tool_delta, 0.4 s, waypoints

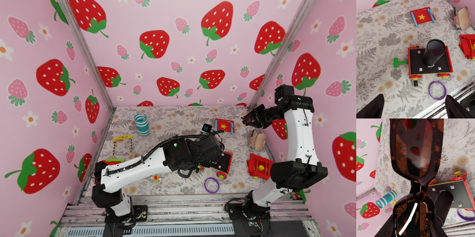R 364 547 486, -38 82 44, 45 57 -69, 41. L 104 546 312, 33 72 61, 88 -1 -47, 76. Camera 863, 1 74 67, 100 -1 0

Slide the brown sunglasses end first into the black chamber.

R442490505510465532495 L500500500500500500501
